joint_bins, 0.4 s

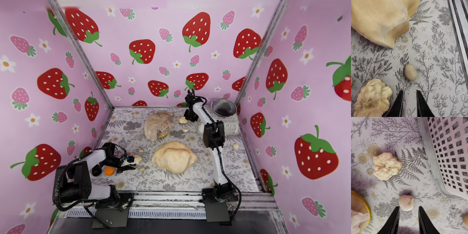R joints 14 135 127 -69 -1 38, 496 -184 104, 23 4 -97, -41 -90 -13, 28. L joints 9 81 34 -52 43 103, 175 211 59, -2 -71 -70, -100 3 -1, 19. Camera -133 -60 899, 64 -1 -77, -4 -100 -2

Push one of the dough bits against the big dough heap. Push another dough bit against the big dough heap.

130 135 131 131 125 120 74 128 128 128 128 128 128 48
